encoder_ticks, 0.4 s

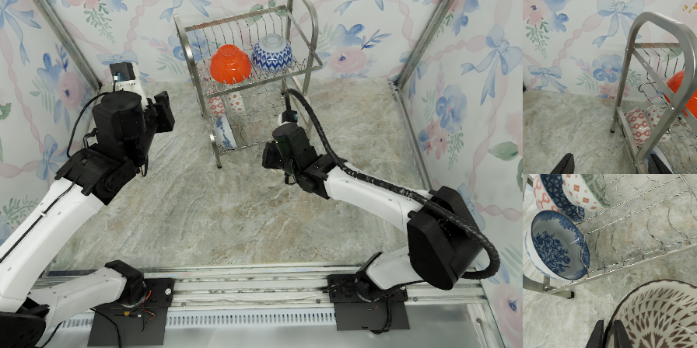R joints 40 85 53 -7 10 36, 347 -58 155, 70 35 -62, 13 -92 -38, 8. L joints -27 63 64 -17 -28 -15, 357 206 348, 96 1 -27, 5 -99 12, 53. Camera -105 -19 836, 48 -2 -88, -2 -100 1
2503,3010,2656,1971,2162,2461,8,1740,2768,2773,1850,1731,1876,53

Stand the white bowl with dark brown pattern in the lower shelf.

2441,2967,2626,2098,1977,2627,0,1740,2768,2773,1850,1731,1876,54
